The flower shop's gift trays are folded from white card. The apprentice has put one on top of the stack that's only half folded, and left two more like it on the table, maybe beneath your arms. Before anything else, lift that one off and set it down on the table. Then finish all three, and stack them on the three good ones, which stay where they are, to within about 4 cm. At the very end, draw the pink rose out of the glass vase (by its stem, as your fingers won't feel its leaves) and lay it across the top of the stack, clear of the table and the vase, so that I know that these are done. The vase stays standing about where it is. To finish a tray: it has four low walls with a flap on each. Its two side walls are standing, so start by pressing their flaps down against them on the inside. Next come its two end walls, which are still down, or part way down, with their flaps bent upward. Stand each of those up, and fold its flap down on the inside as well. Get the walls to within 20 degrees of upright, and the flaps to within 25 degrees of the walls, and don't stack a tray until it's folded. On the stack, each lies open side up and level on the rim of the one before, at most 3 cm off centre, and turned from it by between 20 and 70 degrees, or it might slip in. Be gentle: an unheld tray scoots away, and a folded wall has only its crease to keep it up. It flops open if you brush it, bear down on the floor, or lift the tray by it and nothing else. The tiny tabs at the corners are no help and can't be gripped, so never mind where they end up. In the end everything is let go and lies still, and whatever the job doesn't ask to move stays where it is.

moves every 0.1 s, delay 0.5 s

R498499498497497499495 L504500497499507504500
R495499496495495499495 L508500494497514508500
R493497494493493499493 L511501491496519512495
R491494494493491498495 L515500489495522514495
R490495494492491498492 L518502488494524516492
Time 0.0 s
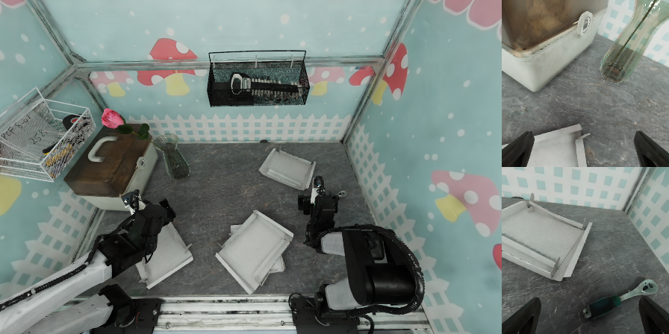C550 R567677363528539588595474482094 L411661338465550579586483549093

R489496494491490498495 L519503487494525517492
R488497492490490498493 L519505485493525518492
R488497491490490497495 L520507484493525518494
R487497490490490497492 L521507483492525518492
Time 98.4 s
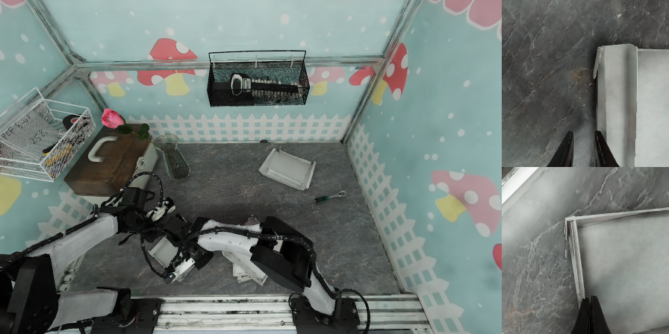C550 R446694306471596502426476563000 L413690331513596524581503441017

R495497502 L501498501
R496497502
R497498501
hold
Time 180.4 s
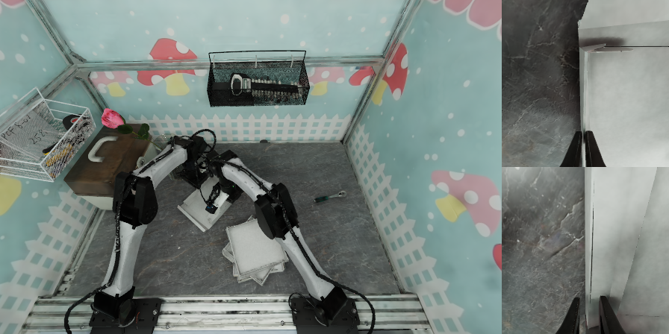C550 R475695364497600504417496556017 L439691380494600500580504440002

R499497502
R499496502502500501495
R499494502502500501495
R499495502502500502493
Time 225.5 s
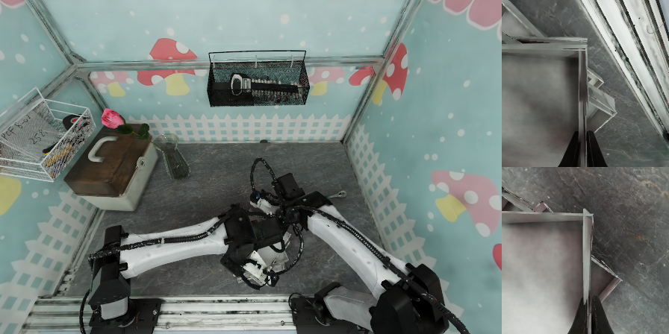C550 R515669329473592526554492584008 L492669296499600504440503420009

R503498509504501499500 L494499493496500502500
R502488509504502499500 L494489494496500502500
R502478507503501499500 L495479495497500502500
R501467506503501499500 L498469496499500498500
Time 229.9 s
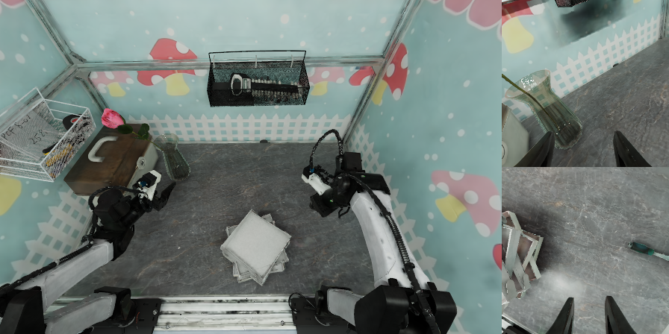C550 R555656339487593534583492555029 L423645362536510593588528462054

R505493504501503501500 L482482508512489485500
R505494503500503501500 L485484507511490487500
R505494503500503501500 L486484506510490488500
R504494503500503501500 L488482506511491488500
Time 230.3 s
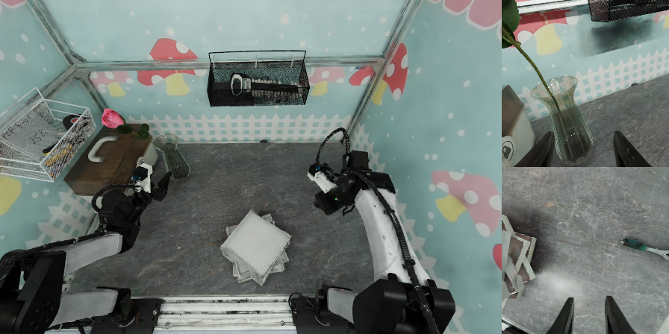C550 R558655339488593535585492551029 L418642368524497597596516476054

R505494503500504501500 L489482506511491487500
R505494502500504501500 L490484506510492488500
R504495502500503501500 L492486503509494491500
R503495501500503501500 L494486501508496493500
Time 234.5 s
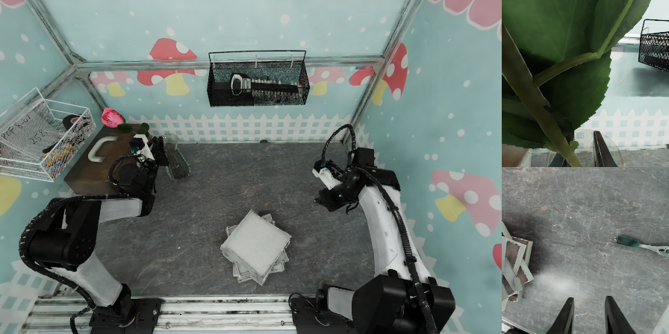C550 R561653341489593535588492547029 L412631394503479598600495496014

L500500500500500500495
L500500500500500500493
L500499500500500500495
L500499500500500500495
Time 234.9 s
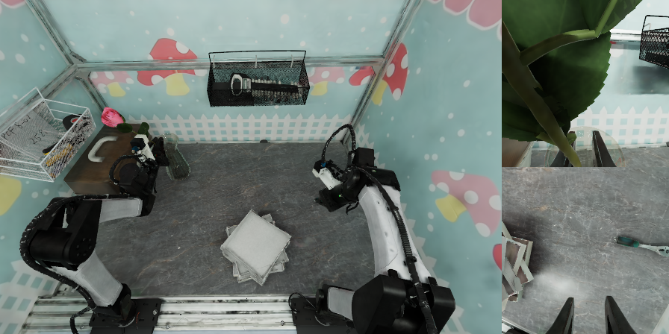C550 R561653341489593535588492547029 L412631395503479598600495496014

hold
hold
hold
L500500500500500500504
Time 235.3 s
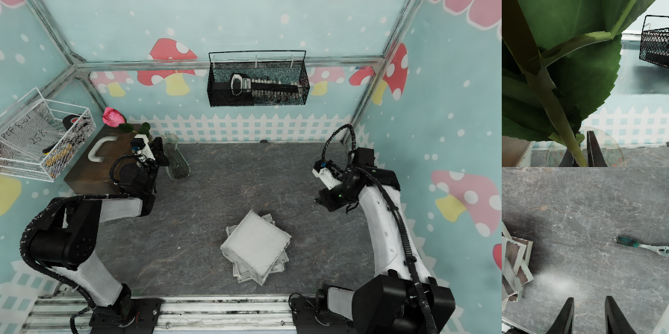C550 R561653341489593535588492547029 L412631395503479598600495496002

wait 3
L501487496
L502473492
L504458489
L505443486
L509433485
L510434484
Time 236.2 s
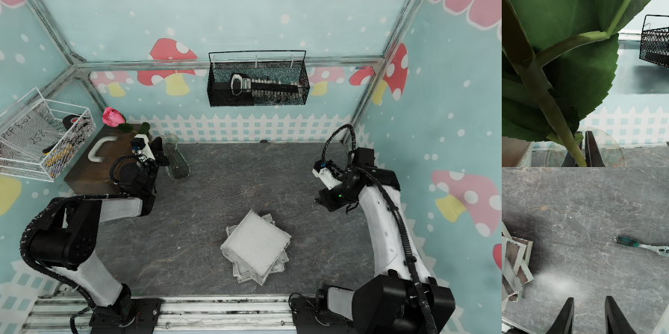C550 R561653341489593535588492547029 L412631395503481598600495496002

L510436485
L508439486497498501500
L506440487496498501500
L504442488496497501500
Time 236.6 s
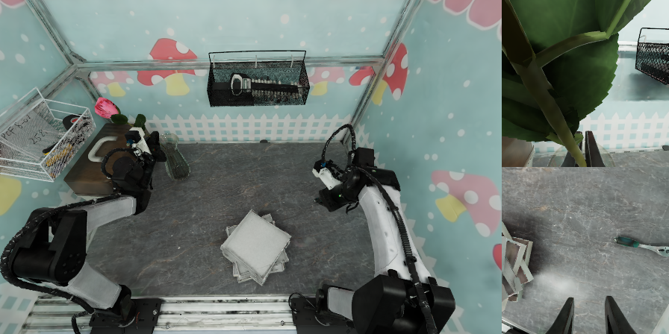C550 R561653341489593535588492547029 L414617392504478598600495495002

L502442488496497502500
L501442488496497502500
L505453478493499507500
L509464467491501511500
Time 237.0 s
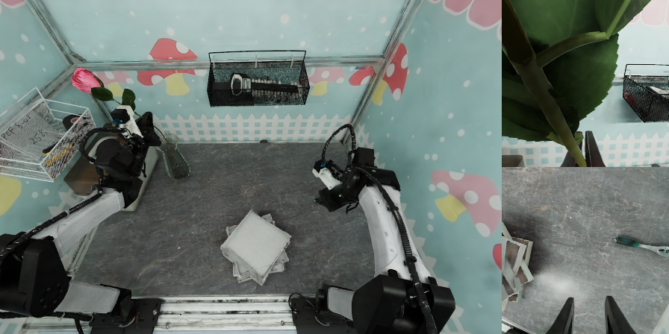C550 R561653341489593535588492547029 L418591388505476597600494494002

L516491459488503516500
L519508457487504519500
L518519464488504518500
L518529470489504519500
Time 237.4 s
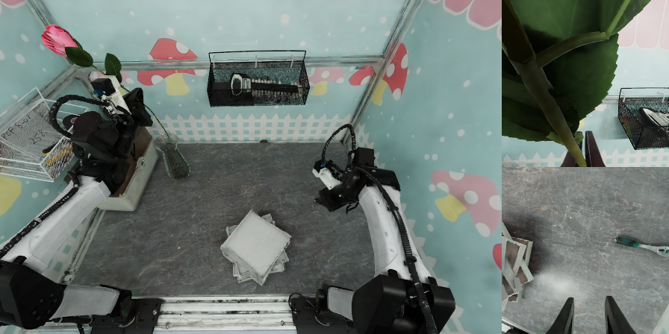C550 R561653341489593535588492547029 L419573386504476597600495494002

L519537472488504520500
L518538475489503518500
L517535473490503519500
L515533471492503519500
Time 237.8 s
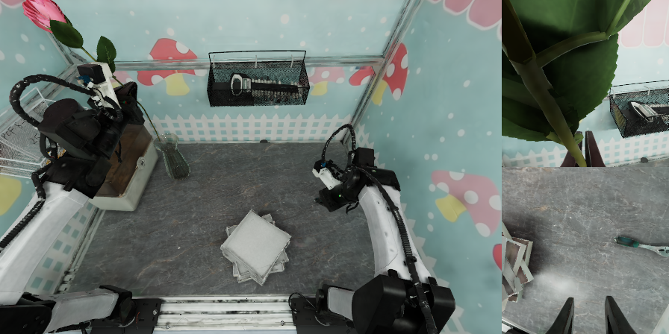C550 R561653341489593535588492547029 L425567373512485598599508489002

L512530473493502517500
L512531473493502518500
L512532474492502518500
L511531476493502517500
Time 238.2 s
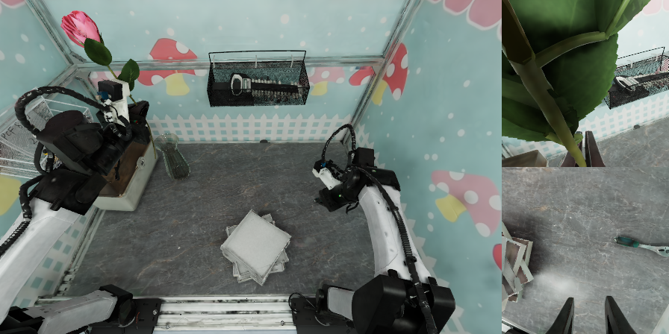C550 R561653341489593535588492547029 L433577365520499598596522481002

L510533475492502518500
L510535474492502519500
L509532476493501518500
L509534475493501518500
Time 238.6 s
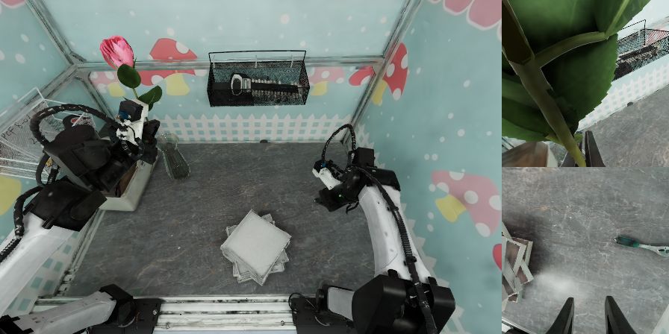C550 R561653341489593535588492547029 L439585357526510596589536472002

L509535476493501519500
L507532478494501517500
L507532477494501518500
L508534477493501518500
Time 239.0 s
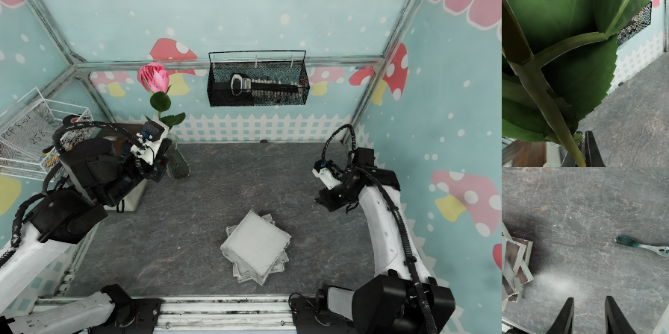C550 R561653341489593535588492547029 L447595348529524593579549462002

L508532479494501517500
L509535481493500518500
L510536481493500519500
L510533482493500517500
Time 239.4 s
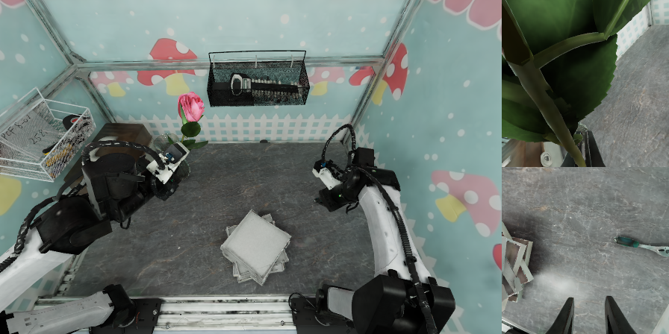C550 R561653341489593535588492547029 L452602341530534589569557455002

L511530482493500516500
L511526482494500515500
L511521483495500513500
L512523483495500514500
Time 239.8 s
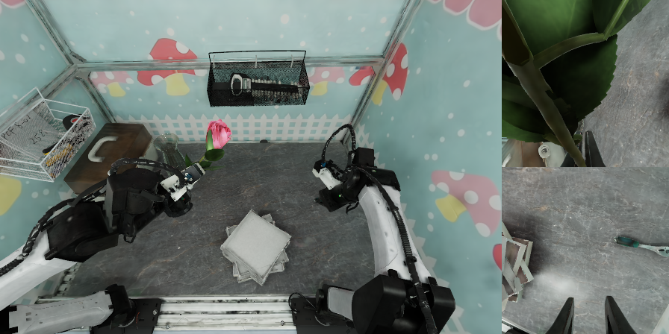C550 R561653341489593535588492547029 L458612333528546584555564447002

L513525483494499515500
L513522485495499514500
L515524485495500515500
L515524486495500515500
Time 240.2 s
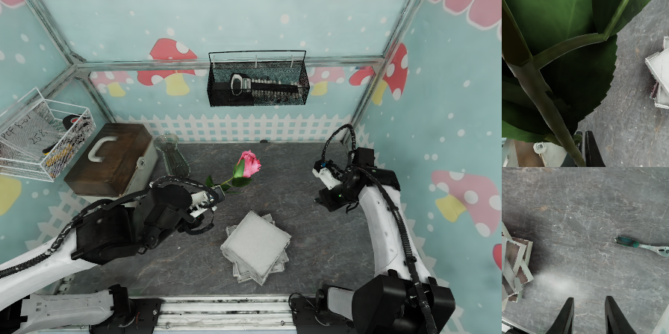C550 R561653341489593535588492547029 L466624326524559577538568437002

L515521487495500514500
L518523488495501515500
L520523489494502516500
L519521490494502514500
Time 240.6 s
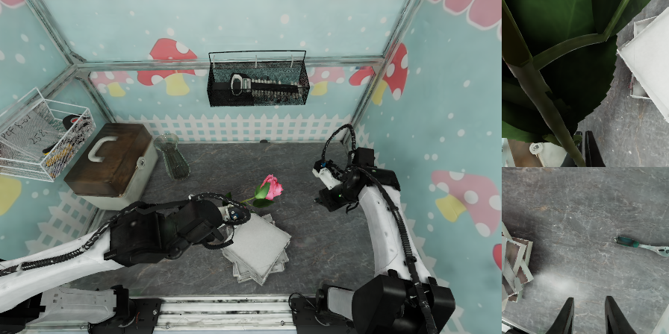C550 R561653341489593535588492547029 L473631321518567572525568431002

L522523491493502515500
L523524491492503516500
L523522492493503516500
L521527492492504517500
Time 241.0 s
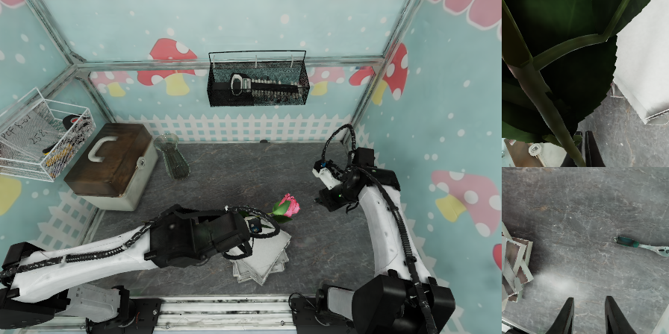C550 R561653341489593535588492547029 L483640317508574567511566426002

L518529491492505519500
L514526492492505518500
L508528493494504515500
L500527493496503513500
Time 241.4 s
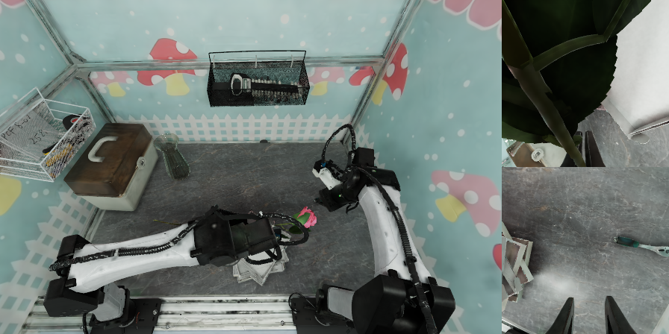C550 R561653341489593535588492547029 L493646315502579562501562421002

L497524494497502510500
L498518495499502508500
L497516496499502506500
L497515497500502504500
